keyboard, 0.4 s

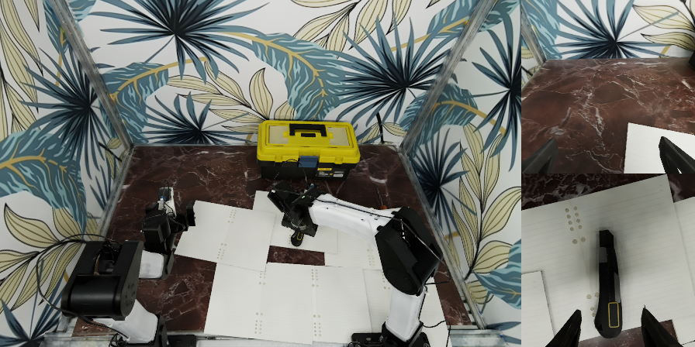R 139 822 455, 16 91 38, 93 -1 -38, 57. L -261 793 503, -2 30 95, 100 1 2, 95. Camera 897, 1 78 62, 100 -1 0

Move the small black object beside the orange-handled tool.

R> d1 f29 w12 x1
